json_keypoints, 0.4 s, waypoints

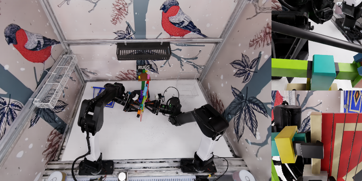R 339 -10 175, 29 96 -1, -1 -1 -100, 26. L 305 43 194, -30 -90 -31, -95 30 5, 39. Camera -126 65 876, 65 -1 -76, -2 -100 -1
{"right": {"points": [304.2, -125.1, 176.1, 339.7, -10.2, 197.4, 339.2, -10.7, 151.9]}, "left": {"points": [341.1, 151.0, 231.4, 276.8, 51.7, 195.6, 333.0, 33.9, 192.8]}}

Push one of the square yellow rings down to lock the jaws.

{"right": {"points": [304.2, -125.0, 176.1, 339.4, -10.2, 184.6, 339.2, -10.4, 164.6]}, "left": {"points": [337.7, 144.1, 236.4, 272.9, 45.3, 200.0, 329.5, 26.6, 199.0]}}
